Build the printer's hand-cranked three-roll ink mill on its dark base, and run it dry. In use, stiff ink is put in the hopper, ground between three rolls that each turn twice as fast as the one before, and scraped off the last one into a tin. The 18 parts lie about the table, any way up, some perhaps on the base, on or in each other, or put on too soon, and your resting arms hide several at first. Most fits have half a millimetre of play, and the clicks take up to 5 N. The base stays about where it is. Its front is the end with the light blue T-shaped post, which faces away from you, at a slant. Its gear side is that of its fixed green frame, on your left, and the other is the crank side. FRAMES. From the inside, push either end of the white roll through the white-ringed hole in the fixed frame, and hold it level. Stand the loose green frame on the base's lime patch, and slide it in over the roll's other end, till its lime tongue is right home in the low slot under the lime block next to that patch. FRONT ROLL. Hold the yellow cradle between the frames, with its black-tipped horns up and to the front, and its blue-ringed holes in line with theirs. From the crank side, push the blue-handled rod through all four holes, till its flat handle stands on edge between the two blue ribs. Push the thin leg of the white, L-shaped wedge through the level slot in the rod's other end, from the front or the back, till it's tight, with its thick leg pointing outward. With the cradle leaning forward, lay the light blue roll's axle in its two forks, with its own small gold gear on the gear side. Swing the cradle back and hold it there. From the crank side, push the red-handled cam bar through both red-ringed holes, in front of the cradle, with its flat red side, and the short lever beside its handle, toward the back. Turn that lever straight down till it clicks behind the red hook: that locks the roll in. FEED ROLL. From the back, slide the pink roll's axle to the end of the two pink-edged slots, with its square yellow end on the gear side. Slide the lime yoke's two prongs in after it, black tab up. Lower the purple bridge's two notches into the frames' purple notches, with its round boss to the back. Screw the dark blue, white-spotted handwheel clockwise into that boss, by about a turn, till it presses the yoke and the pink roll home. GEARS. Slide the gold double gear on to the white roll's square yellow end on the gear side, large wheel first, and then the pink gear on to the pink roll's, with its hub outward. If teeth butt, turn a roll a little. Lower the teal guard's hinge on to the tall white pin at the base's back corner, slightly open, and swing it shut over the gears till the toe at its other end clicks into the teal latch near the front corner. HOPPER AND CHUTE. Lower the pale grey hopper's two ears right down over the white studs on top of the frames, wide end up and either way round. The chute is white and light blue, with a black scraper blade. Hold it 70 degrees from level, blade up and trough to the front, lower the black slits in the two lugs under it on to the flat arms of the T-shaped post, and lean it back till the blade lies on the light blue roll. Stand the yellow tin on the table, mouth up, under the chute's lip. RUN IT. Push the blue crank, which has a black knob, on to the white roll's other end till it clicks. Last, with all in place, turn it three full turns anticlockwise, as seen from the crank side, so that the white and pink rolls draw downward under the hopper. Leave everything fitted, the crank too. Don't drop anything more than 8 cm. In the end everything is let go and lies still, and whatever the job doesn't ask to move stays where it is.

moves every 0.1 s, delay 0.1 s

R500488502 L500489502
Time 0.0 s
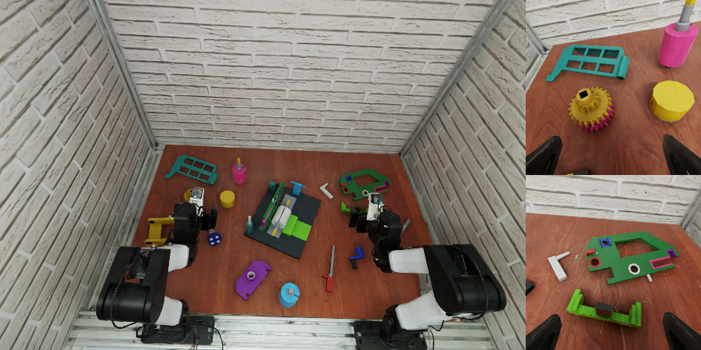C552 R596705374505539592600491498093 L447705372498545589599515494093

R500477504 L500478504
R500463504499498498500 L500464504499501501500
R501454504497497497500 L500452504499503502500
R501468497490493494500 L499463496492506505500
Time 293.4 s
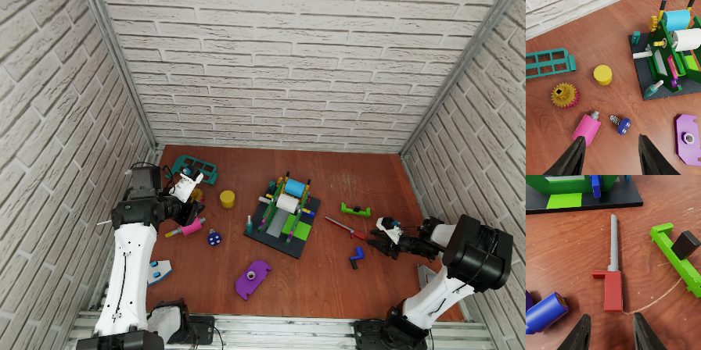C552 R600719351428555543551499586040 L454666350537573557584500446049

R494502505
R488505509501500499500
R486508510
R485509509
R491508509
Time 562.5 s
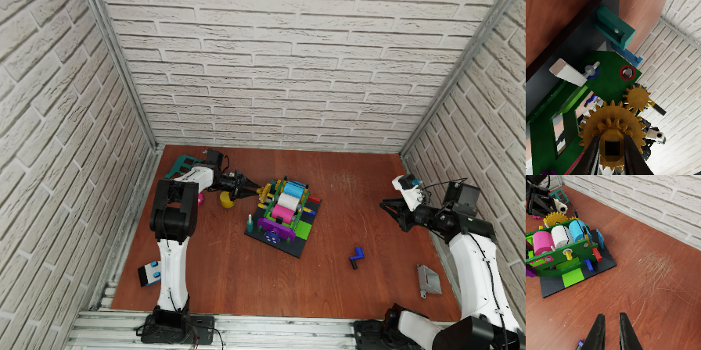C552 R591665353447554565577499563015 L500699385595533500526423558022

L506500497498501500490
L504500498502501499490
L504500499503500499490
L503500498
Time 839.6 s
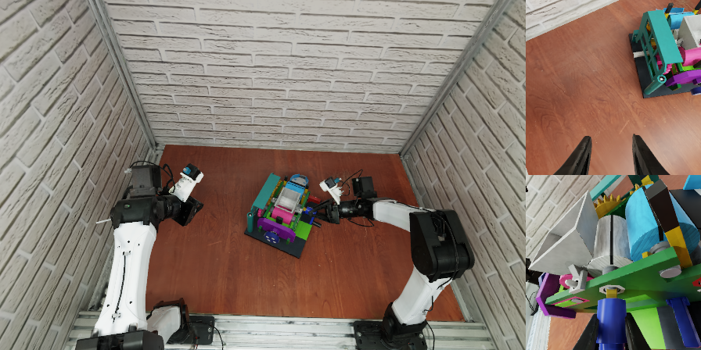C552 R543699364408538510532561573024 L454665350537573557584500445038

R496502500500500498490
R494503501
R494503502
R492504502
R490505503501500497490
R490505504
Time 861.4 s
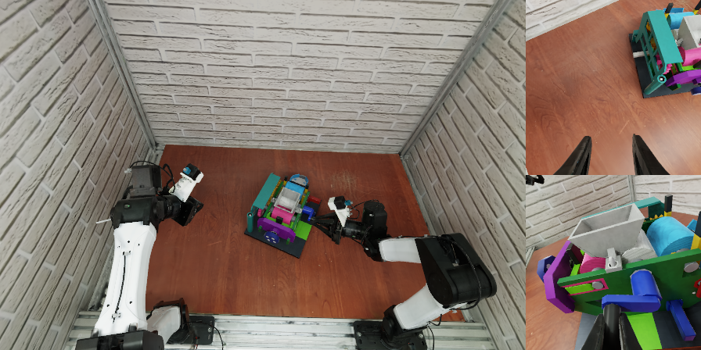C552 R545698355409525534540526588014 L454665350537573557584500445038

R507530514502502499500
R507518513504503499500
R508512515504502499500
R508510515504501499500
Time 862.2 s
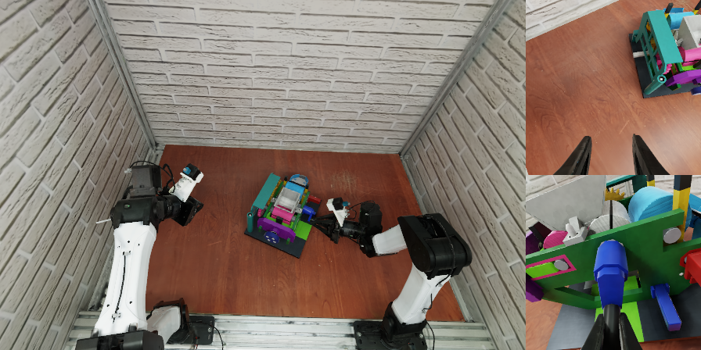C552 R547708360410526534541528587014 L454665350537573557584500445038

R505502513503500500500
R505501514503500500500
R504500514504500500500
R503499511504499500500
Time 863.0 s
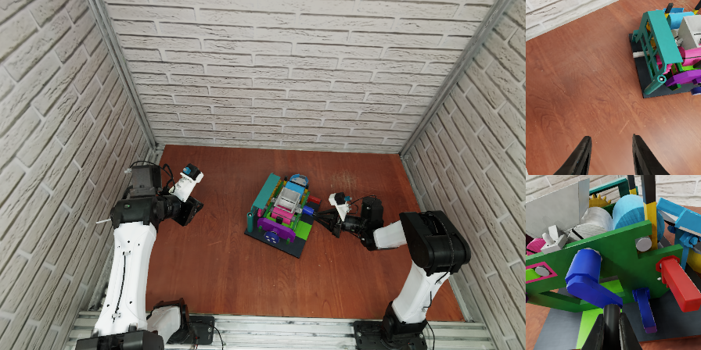C552 R549708365410526536542527586014 L454665350537573557584500445038

R498502500
R498502500
R498502500
R498502500
R498502499
R498502499
R498502499
R498502499
R498502499
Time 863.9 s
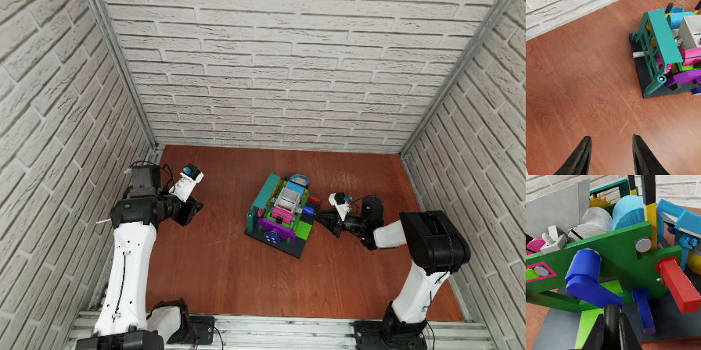C552 R549708366410526536542526587014 L454665350537573557584500445038

R498502499501499501520
R498502499501499501520
R499505497500499500512
R502510494496500500500
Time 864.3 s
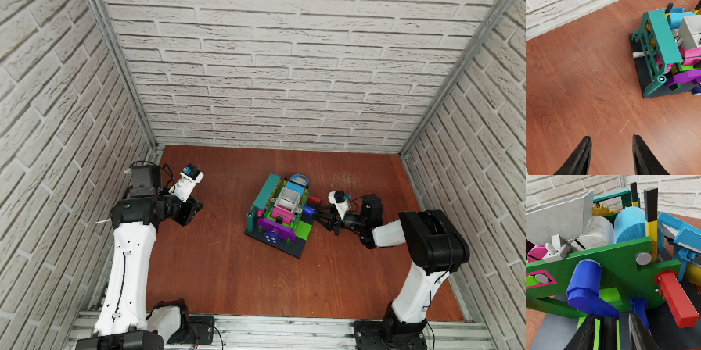C552 R548705367410523536541522589033 L454665350537573557584500445038

R502510494495500500500
R502510494495500500500
R515506489495500500500
R527500485496500499500
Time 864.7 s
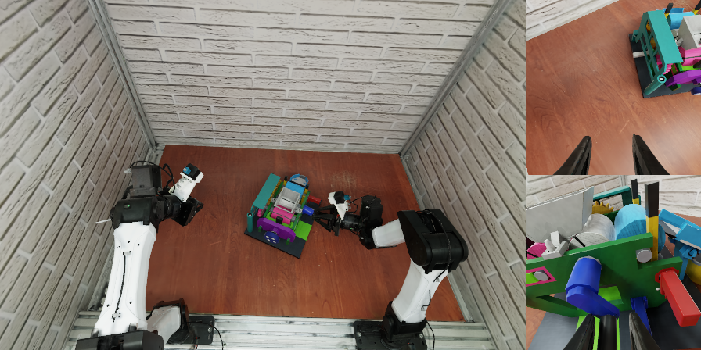C552 R548707366409523535540523589033 L454665350537573557584500445038

R535487485498501499500
R537472489
R535460496502504495500
R536457502501507492500
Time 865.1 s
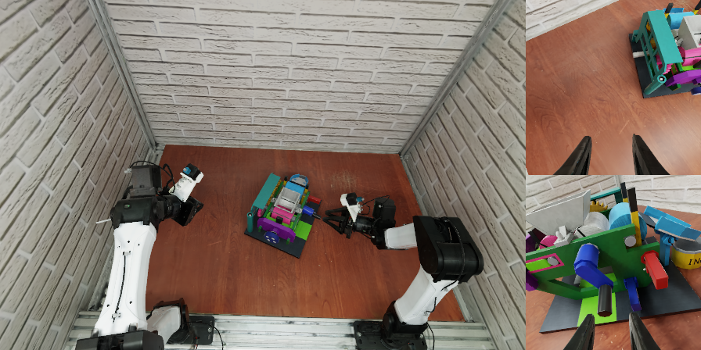C552 R559703364411525538544524587033 L454665350537573557584500445038

R540452506500511489500
R544453505499515486500
R546456495496517483500
R546459487494518482500
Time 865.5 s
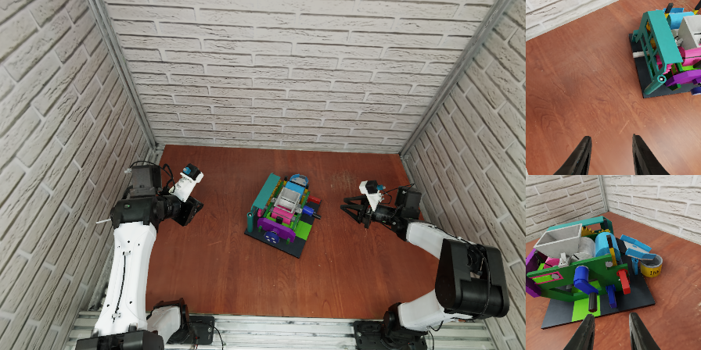C552 R572686367418530549555514582033 L454665350537573557584500445038

R544459475493519481500
R542460466492519481500
R534469460491516483500
R527476459490513485500
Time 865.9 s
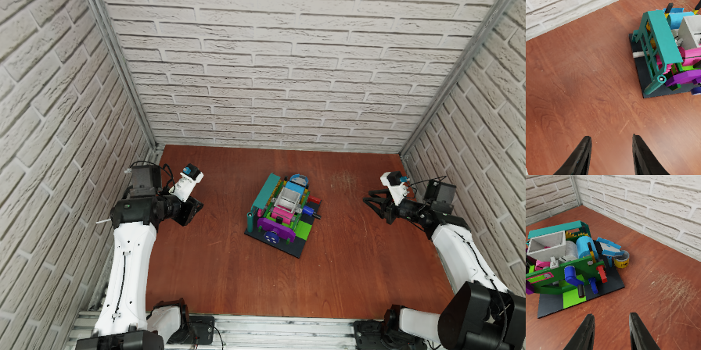C552 R585669362435542563571503571033 L454665350537573557584500445038

R516492469490509490500
R509501478491505493500
R505505487494503496500
R505501491497502497500
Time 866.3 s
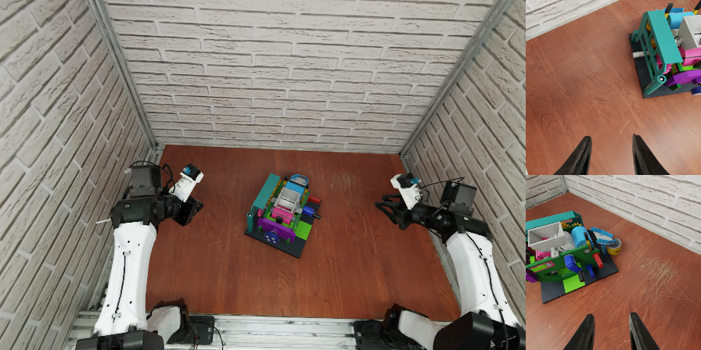C552 R589665355444552565576501565033 L454665350537573557584500445038

R505497495499502497500
R504496496500502497500
R503495497
R502494498
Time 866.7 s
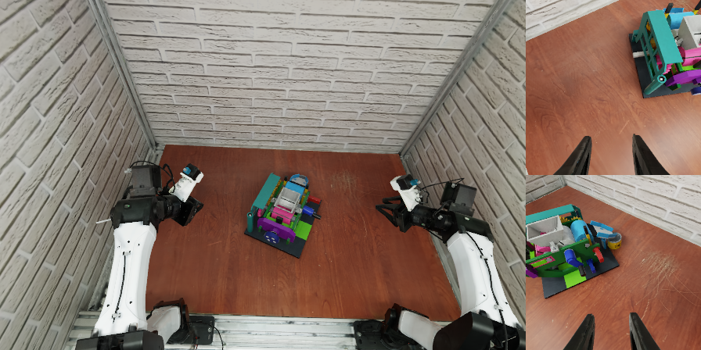C552 R590667354445554564577502564033 L454665350537573557584500445038

R501495499
R500497500
hold
hold
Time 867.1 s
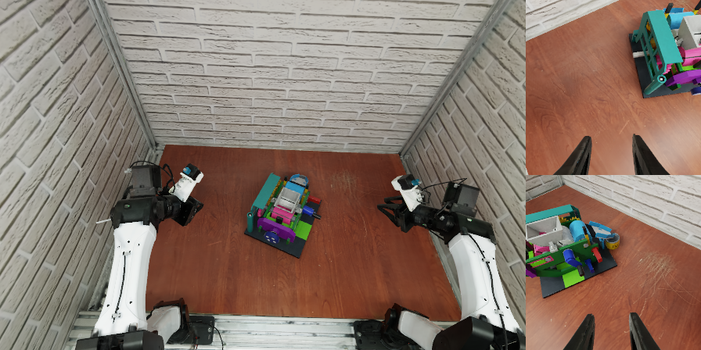C552 R590665353447554565577500563033 L454665350537573557584500445038

hold
hold
hold
hold
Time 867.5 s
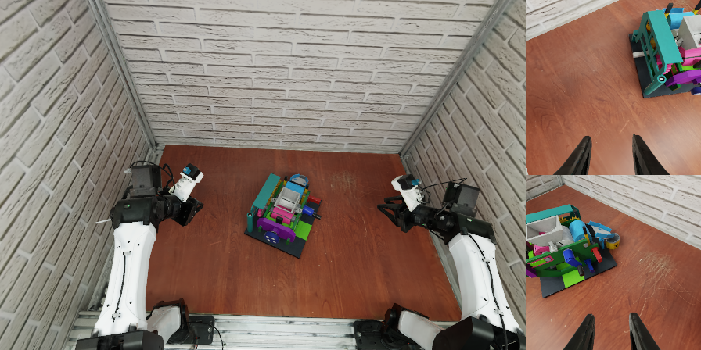C552 R590665353447554565577500563033 L454665350537573557584500445038

hold
hold
hold
hold
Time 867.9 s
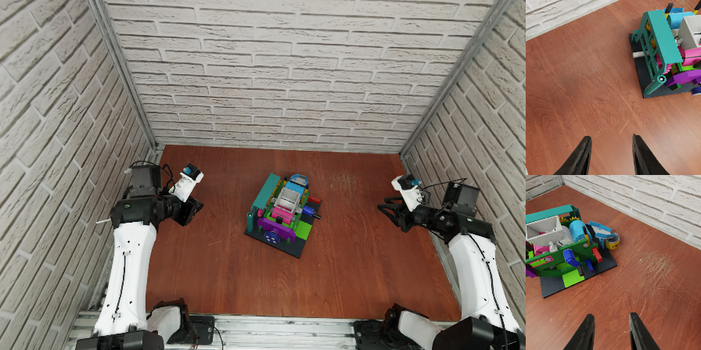C552 R590665353447554565577500563033 L454665350537573557584500445038

hold
hold
hold
hold
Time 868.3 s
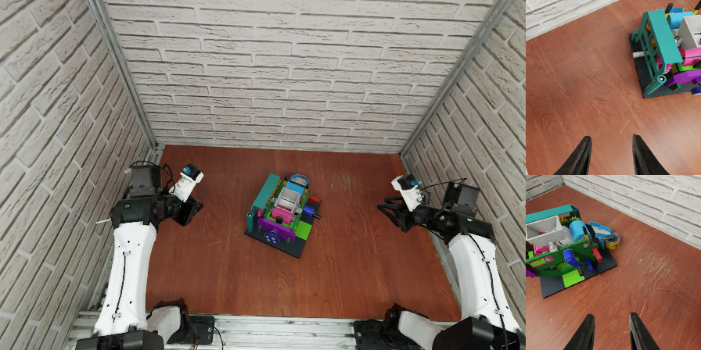C552 R590665353447554565577500563033 L454665350537573557584500445038

done
